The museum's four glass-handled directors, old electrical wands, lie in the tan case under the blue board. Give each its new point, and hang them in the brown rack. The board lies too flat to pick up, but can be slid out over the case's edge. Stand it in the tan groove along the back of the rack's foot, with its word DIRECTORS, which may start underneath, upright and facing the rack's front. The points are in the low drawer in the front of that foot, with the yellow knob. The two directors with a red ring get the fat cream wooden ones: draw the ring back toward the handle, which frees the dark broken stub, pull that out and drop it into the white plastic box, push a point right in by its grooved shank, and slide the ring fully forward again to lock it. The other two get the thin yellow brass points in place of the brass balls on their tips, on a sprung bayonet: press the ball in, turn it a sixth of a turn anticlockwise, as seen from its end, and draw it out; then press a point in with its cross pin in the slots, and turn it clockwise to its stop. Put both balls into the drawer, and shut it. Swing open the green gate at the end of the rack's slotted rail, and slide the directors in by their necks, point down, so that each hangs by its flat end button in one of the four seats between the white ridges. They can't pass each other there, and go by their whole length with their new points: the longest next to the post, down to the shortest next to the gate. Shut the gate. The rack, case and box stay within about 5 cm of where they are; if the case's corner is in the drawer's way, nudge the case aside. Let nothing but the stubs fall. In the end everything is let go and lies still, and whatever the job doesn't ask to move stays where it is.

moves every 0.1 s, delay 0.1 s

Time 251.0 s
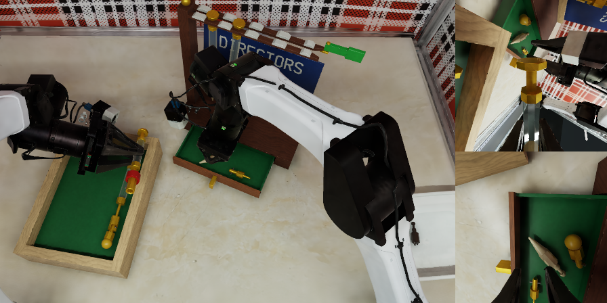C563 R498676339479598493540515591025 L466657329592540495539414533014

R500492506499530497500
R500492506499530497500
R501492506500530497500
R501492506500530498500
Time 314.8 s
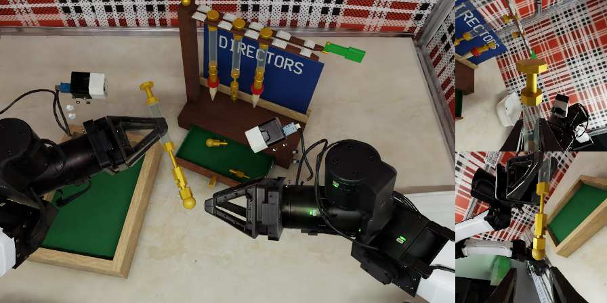C563 R498624294404524512527582551033 L482617322591498542513407467014

L501482495508500497490
L500486496506500498490
L499489498505500498490
L499494500
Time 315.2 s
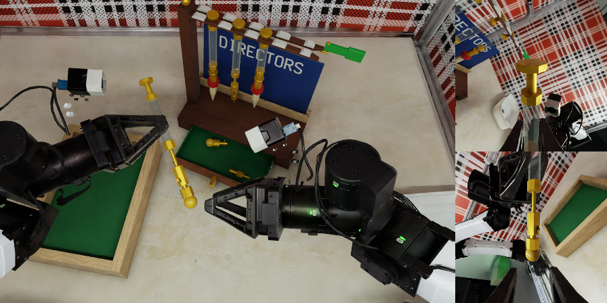C563 R498624294404524512527582551033 L483613320591493541510409460014

hold
L499501501
L500502501
L500503501
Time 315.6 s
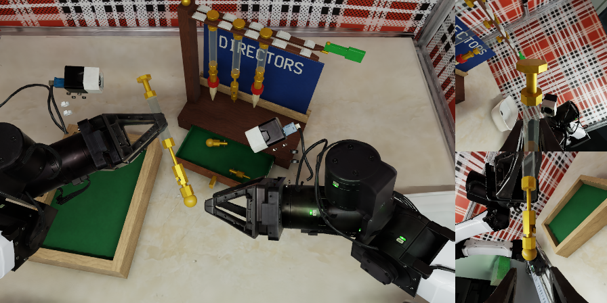C563 R498624294404524512527582551033 L483612320591491541510409459014

L500502501
L500502501
L500502501
L500502501
L500502501
L500502501
L500502501
L500502501
L500502501
L500502501
L500502501
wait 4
R493500500499499500500
R486500501498497499500
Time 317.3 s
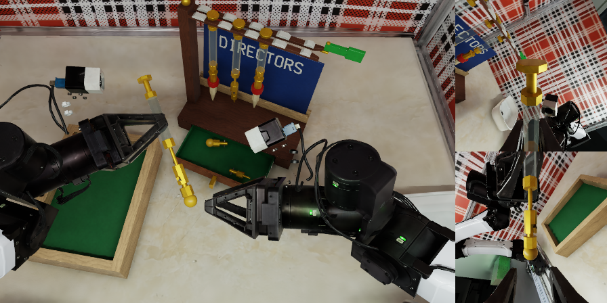C563 R498624294404524512527582551033 L483613320591492541510409460014

R481501502499497499500
R479501501
R483500501
R485499503
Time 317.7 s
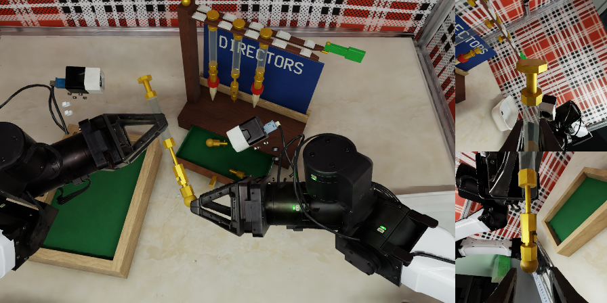C563 R492626294404528507527582550033 L483613320591492541510409460014

R491495504502503503500
R494493504501503503500
R497493503501502503500
R498494503501502502500
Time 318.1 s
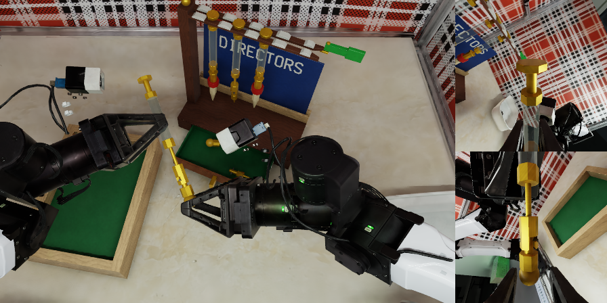C563 R490627294404527507527582551033 L483613320591492541510409460014

R498495503
R498495502
R499496502500501502495
R499497501500501501495
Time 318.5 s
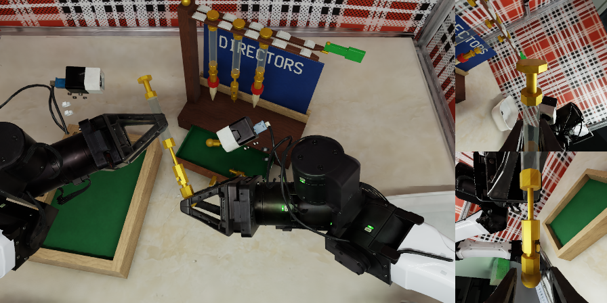C563 R490626294404526509527582551031 L483613320591492541510409460014

R499499501500501501492
R500500500500500500492
R500500500500500500492
R500501500499500500492
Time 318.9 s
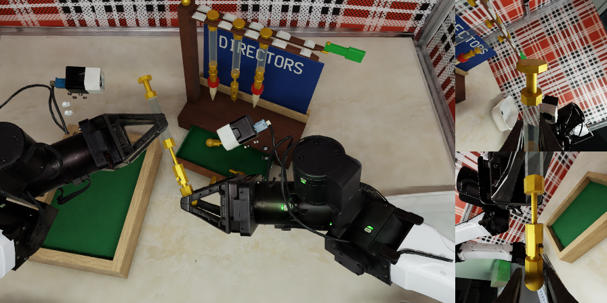C563 R489625295404525510526582551021 L483613320591492541510409460014

R500501499499500500492
R500501499500500500492
R500501499500500500495
R500501499500500500495
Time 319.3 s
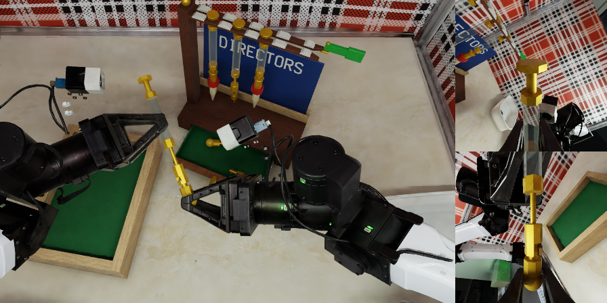C563 R489626295404525510527582551018 L483613320591492541510409460014

R498498505500500500506
R496495510
R494493515
R493490518
